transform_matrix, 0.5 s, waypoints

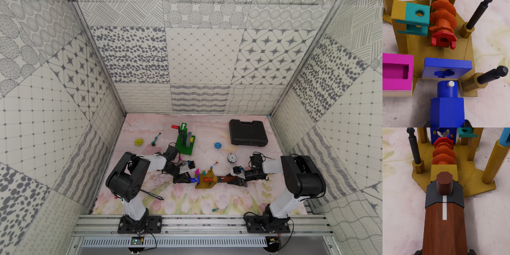R 216 -155 24, 0 87 -50, 100 0 0, 32. L 211 75 32, -19 -73 -66, -96 0 27, 25. Camera -116 76 888, 64 -1 -77, 0 -100 2
right matrix: -0.003 1.000 -0.003 0.216 0.499 0.004 0.867 -0.155 0.867 0.001 -0.499 0.024; gripper: 0.032
left matrix: 0.189 -0.964 -0.186 0.211 -0.688 0.005 -0.726 0.075 0.701 0.265 -0.663 0.032; gripper: 0.025

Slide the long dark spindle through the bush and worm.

right matrix: -0.002 1.000 -0.003 0.216 0.500 0.003 0.866 -0.155 0.866 0.000 -0.500 0.024; gripper: 0.000
left matrix: 0.189 -0.963 -0.189 0.212 -0.691 0.006 -0.723 0.070 0.698 0.268 -0.665 0.032; gripper: 0.001
